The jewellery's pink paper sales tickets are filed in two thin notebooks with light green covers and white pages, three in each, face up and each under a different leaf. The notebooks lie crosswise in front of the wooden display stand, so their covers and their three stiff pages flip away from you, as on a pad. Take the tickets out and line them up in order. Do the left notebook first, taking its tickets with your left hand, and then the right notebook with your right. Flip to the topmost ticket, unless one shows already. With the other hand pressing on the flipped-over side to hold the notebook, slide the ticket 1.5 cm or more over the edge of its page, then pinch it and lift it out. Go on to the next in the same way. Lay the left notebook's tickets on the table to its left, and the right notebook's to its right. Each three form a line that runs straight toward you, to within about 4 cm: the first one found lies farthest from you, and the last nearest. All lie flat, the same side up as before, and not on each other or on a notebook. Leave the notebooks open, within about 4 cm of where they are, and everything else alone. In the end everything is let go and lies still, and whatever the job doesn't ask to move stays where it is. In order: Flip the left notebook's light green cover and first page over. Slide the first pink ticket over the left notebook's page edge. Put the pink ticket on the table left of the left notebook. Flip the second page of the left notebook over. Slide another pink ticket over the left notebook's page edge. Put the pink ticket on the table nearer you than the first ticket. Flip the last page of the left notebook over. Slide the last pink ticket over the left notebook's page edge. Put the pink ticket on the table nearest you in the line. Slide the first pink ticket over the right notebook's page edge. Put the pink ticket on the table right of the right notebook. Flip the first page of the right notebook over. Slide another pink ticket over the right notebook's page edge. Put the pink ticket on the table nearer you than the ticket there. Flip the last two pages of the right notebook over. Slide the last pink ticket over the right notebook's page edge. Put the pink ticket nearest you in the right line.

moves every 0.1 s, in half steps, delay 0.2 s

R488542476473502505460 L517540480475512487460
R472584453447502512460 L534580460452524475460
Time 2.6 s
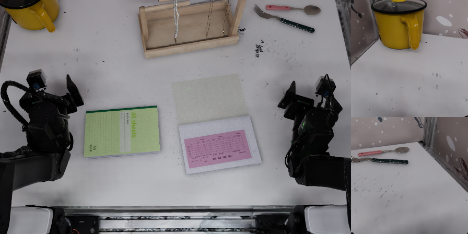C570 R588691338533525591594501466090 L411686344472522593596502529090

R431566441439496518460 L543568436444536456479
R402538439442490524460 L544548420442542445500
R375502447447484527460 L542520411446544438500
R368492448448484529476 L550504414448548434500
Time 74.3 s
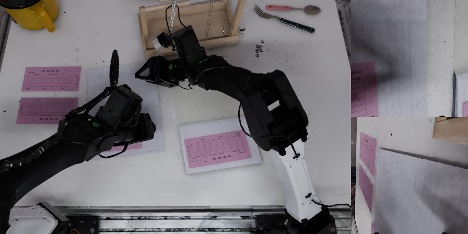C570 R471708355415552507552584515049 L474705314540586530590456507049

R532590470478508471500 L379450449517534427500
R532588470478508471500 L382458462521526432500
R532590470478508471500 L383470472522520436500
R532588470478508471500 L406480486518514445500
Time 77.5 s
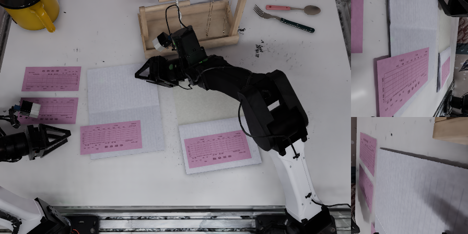C570 R471708355415552507552584515049 L424703310583544534546411504049

R532590470478508471500
R532590470478508471500
R532590470478508471500
R533588471478508471500
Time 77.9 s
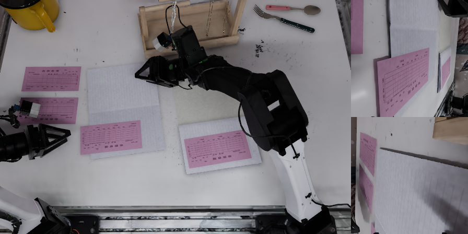C570 R471708355415552507552584515049 L424703310583545535546411504049

R532588470478508471500
R532588470478508471500
R532590470478508471500
R532590470478508471500
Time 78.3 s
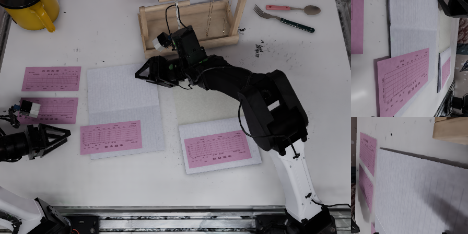C570 R471708355415552507552584515049 L424703310583545535546411504049

R532588470478508471500
R532588470478508471500
R532588470478508471500
R532590470478508471500
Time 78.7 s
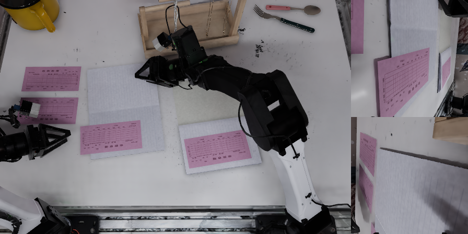C570 R471708355415552507552584515049 L424703310583545534546411504049

R532588470478508471500
R532590470478508471500
R532590470478508471500
R532588470478508471500
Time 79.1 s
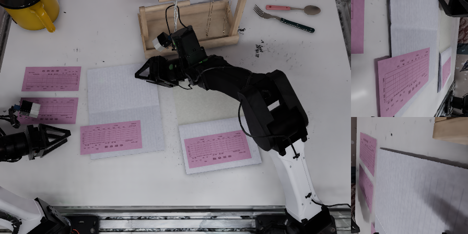C570 R471708355415552507552584515049 L424703310583545534546412504049

R532588470478508471500
R532590470478508471500
R532590470478508471500
R532590470478508471500
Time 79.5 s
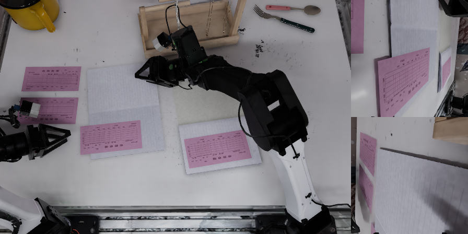C570 R471708355415552507552584515049 L424703310583545534546412504049

R532588470478508471500
R532590470478508471500
R532588470478508471500
R532588470478508471500
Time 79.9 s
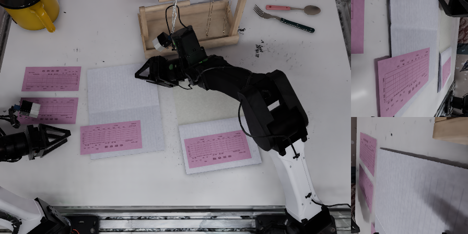C570 R471708355415552507552584515049 L424703310583545534546412504049

R532588470478508471500
R532590470478508471500
R532590470478508471500
R532588470478508471500
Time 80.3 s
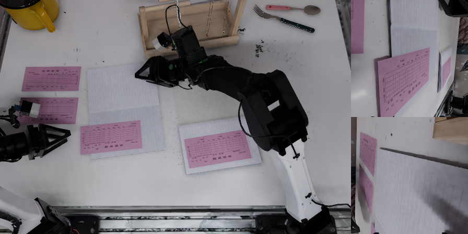C570 R471708355415552507552584515049 L424703310583545534546412504049

R532590470478508471500
R532588470478508471500
R532588470478508471500
R532588470478508471500
R532590470478508471500
R532590470478508471500
R532590470478508471500
R532588470478508471500
R532588470478508471500
R532588470478508471500
R532590470478508471500
R532590470478508471500
R532590470478508471500
R532590470478508471500
R532590470478508471500
R533590471478508471500
R532588470478508471500
R532588470478508471500
R532590470478508471500
R532590470478508471500
R532588470478508471500
R532588470478508471500
R532588470478508471500 L506510500500496494517
R532588470478508471500 L511518501502494490517
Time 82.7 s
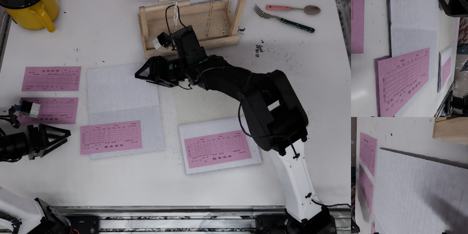C570 R471708355415552507552584515049 L424703310583545534546412504049

R532590470478508471500 L518526503502488487509
R532590470478508471500 L521530509503486482500
R532590470478508471500 L522528513504486483500
R532588470478508471500 L520522517505488485500
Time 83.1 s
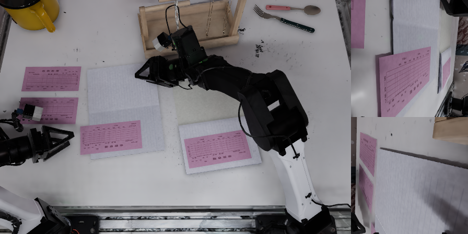C570 R471708355415552507552584515049 L427706308583542537543410506065

R532588470478508471500 L521512519506492489500
R532588470478508471500 L521508519505496493500
R532590470478508471500 L520508514
R532590470478508471500 L518510511
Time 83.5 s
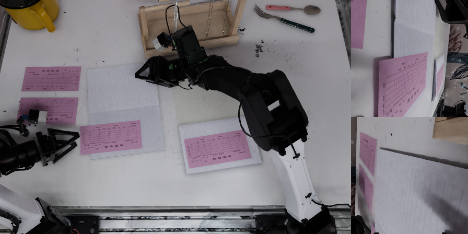C570 R471708355415552507552584515049 L430708309583535542536407507065

R532588470478508471500 L512510508
R532590470478508471500 L507510508
R532588470478508471500 L502510506
R532588470478508471500 L501510504
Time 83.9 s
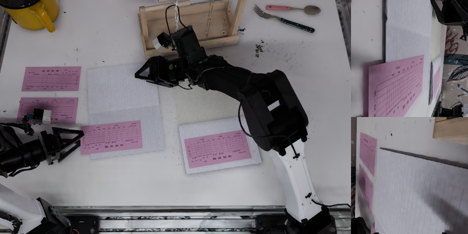C570 R471708355415552507552584515049 L432708310584534543535406507065

R532588470478508471500 L500510503
R532590470478508471500 L500510503502502506500
R532588470478508471500 L500510503502502506500
R532588470478508471500 L500510500
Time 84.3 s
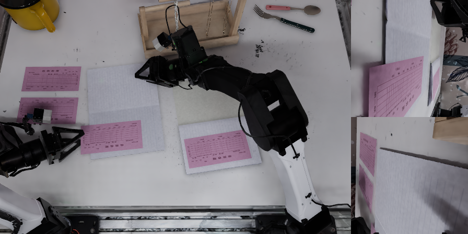C570 R471708355415552507552584515049 L433708311583534544534406507065

R532590470478508471500 L500510500500502506500
R532590470478508471500 L499510498500504506500
R532588470478508471500 L499510498
R532588470478508471500 L499510498
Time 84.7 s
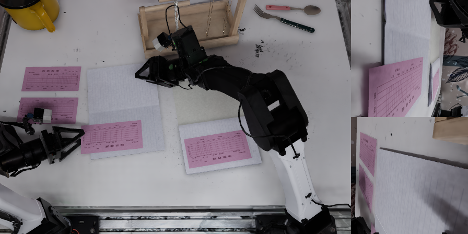C570 R471708355415552507552584515049 L433708311583533544534406506065

R532590470478508471500 L499510498500502506500
R532588470478508471500 L499506498500502506460
R532588470478508471500 L499504498498502504460
R532588470478508471500 L500496497498502501460
R532588470478508471500 L502490499499500498473
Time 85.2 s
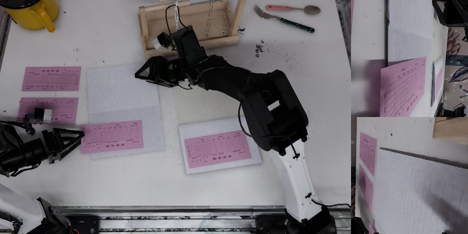C570 R471708355415552507552584515049 L432709311583536543537407506037

R532590470478508471500 L503486500500500497484
R532590470478508471500 L503482500
R532588470478508471500 L504482499
R532588470478508471500 L504482499498500494500
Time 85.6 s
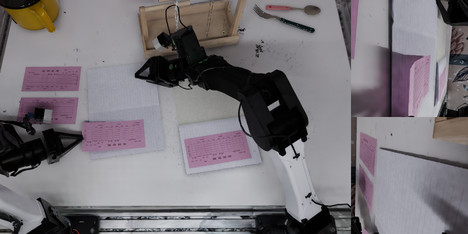C570 R471708355415552507552584515049 L432709311582537543539408506000

R532590470478508471500 L503484497495500494500
R532590470478508471500 L503484497493500495500
R532590470478508471500 L500476494490500506500
R532590470478508471500 L499466493486498517500
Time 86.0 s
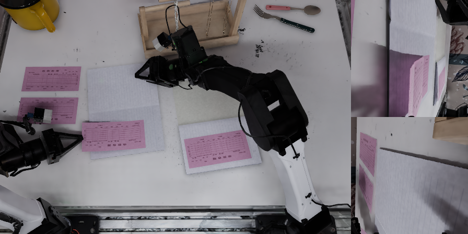C570 R471708355415552507552584515049 L432709310582538542539408507000

R532588470478508471500 L499446498492500528500
R532588470478508471500 L500434500499502533500
R532590470478508471500 L501444502501502523500
R532590470478508471500 L501454504503500516500
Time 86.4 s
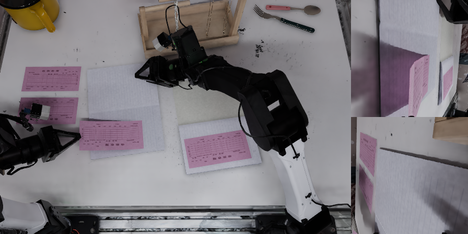C570 R471708355415552507552584515049 L432702310576550542553415505000

R532590470478508471500 L501476502
R532588470478508471500 L501486502
R532588470478508471500 L500490503
R532588470478508471500 L500490503
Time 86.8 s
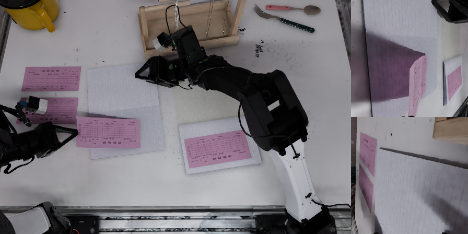C570 R471708355415552507552584515049 L432697311572555543560420503000

R532590470478508471500 L501488504
R532588470478508471500 L501488504
R532590470478508471500 L501488504
R532590470478508471500 L503490503
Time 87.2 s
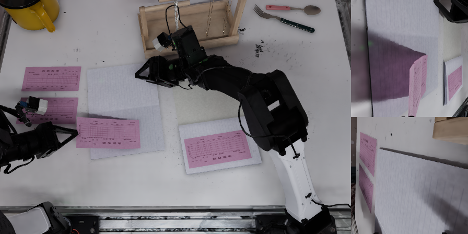C570 R471708355415552507552584515049 L432697310572556542560420504000

R532590470478508471500 L503494500
R532588470478508471500 L503496500
R532588470478508471500 L501496502
R532590470478508471500 L501496502
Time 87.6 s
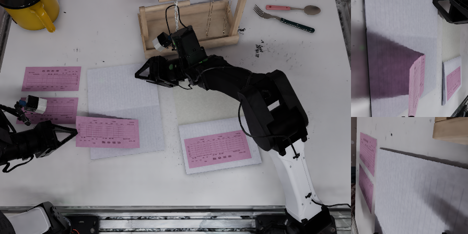C570 R471708355415552507552584515049 L432697311572556542559420504000

R532590470478508471500
R532590470478508471500
R532588470478508471500
R532590470478508471500
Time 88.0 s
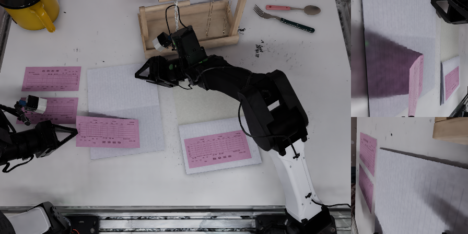C570 R471708355415552507552584515049 L432696311572555542559419504000

R532588470478508471500
R532590470478508471500 L500488487487500509500
R532588470478508471500 L501476473473498521500
R532580464467508465500 L496442474480504541500
R534572457455508457500 L489418475489512557500
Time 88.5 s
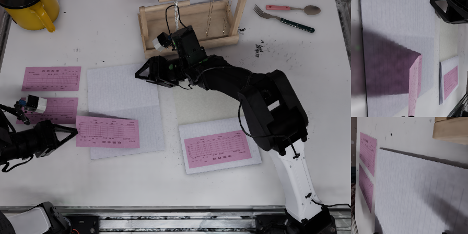C570 R471708355415552507552584515049 L432694310571557540560420506000

R516532478463508463500 L458424478495514568500
R493494501478506474500 L426446479496514572500
R493464501487504482500 L381482473491510579500
R494432500494502487500 L349500469490508583500
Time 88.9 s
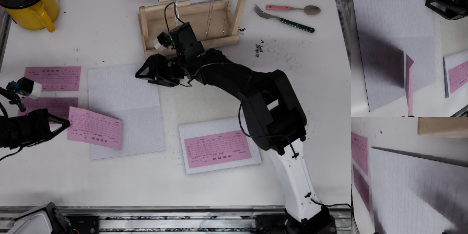C570 R472708355420560503560579505049 L429677311555574539581441497000

R503412495503502495500 L329510479491500587500
R506398495513500502500 L326512489492498589500
R534406468517500504500 L344534503495498589500
R559412443520498504500 L350550519500500592500
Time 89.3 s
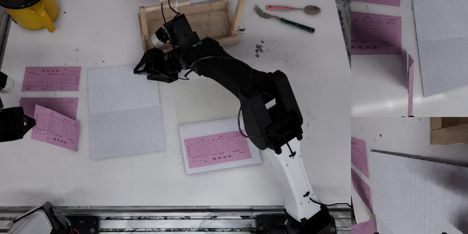C570 R472704355423564502564577502049 L407675309524589539597474498000

R590426417517498501500 L377588517500500577500
R603432411520498501500 L397610509500500561500
R613438410520498501500 L423608503500498543500
R616442408520498501500 L436596502502496530500
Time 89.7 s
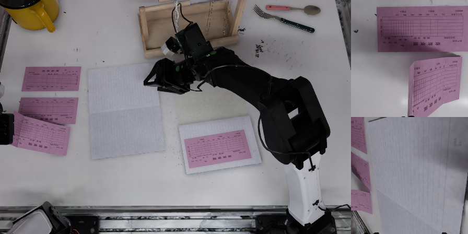C570 R484699339425566500566575501049 L392689308496594535600505496000

R612446403521494503500 L452572502500496521500
R610452395518492503500 L463554497499496514500
R611458393515488505500 L472528501500496513500
R616464389512484508500 L474514501499496511500
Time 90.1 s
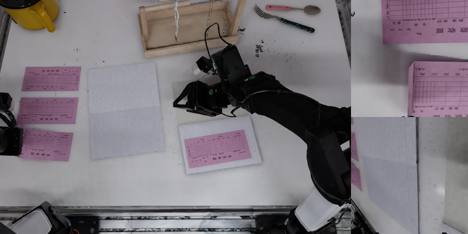C570 R503696324426568503568574502049 L388701307491594533599511496000

R623472388511482509500 L479510500499496511500
R628480385509478511500 L479510497498496510500
R628482392510478512500 L482508497498496510500
R628486397512476514500 L483510496497496508500
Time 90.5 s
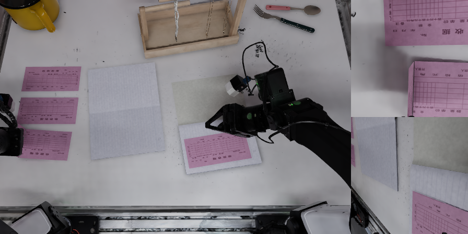C570 R524694309425566505566575506049 L387703308489594534599513496000

R624490414507482515500 L486510493498496507500
R619492426505486515500 L490508495
R602498449506490513500 L495504497
R590496473511492509500 L496498501
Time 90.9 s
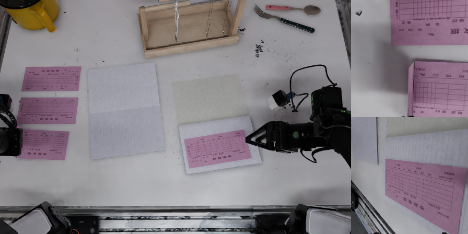C570 R551696299423563509564577507049 L385704307486593533599516498000

R559510486512492505500
R532528488507492505500
R504528480500492506500
R494522478495494507500
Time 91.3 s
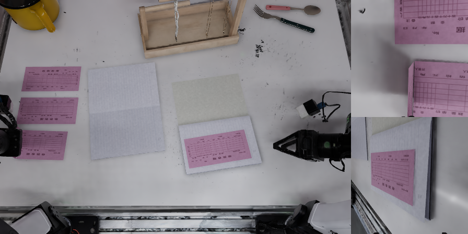C570 R564700298420559513560580507049 L385704307485593533599517498000

R493506480495496504500
R495498485
R495492488
R494490487
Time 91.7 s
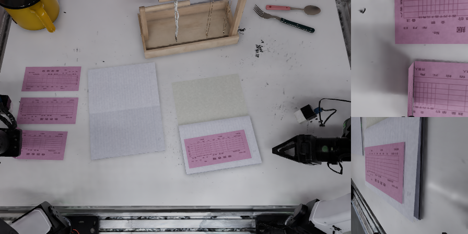C570 R564703296419558511559581508049 L385704307485593533599517498000

R494490487
R494490487495496504500
R494490487495498504500
R495490488
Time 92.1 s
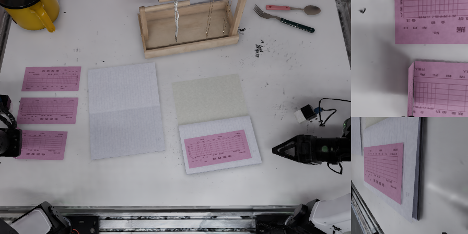C570 R564704296419558511559580508049 L385704307485593533599517498000

R496492493
R497494497
R499496498
hold
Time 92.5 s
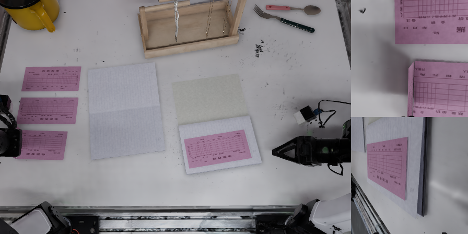C570 R563703295418557509558582507049 L385704307485593533599517498000

hold
hold
hold
hold
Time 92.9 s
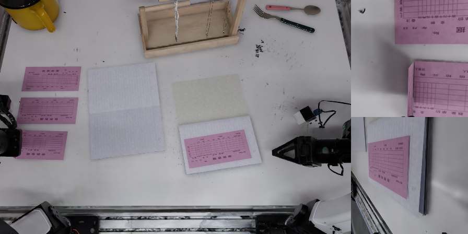C570 R563702295418557509557582507049 L385704307485593533599517498000

hold
L502500499499500498540
L503500497499500498540
L503494495496500498535
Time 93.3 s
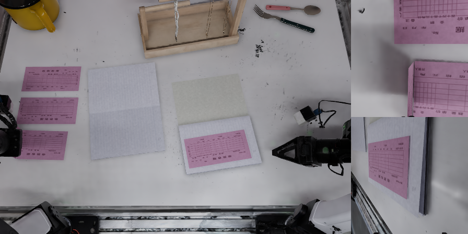C570 R563702295418557509557582507049 L385704307485593533599516498014

L505486493496500498511
L510474499498496494506
L514464504502492493500
L550466515501488480500
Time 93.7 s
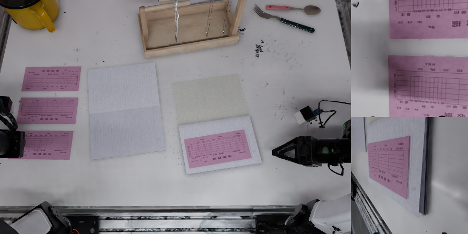C570 R563702295418557509557582507049 L386704306487594530599515498049

L584472520501482467500
L628476538499484456500
L650474548499484450500
L665470556500486445500
